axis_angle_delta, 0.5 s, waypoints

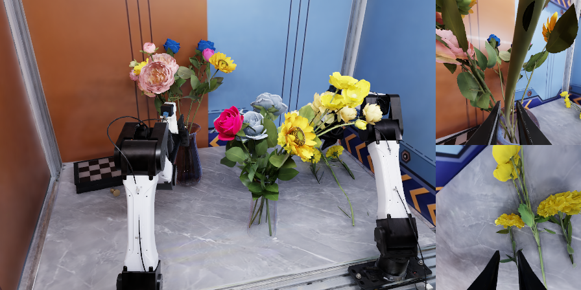R 523 -377 92, 33 14 -93, -39 -88 -27, 30. L 510 148 263, 88 -36 32, -38 -92 0, 27. Camera -512 271 721, 85 -21 -48, -24 -97 0

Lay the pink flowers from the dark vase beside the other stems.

right position: 0.0 0.0 -0.4; rotation: 0.43 0.89 -0.15 0.7; gripper: 3.0
left position: 0.4 -0.1 0.0; rotation: -0.35 0.83 0.43 0.9; gripper: 2.6
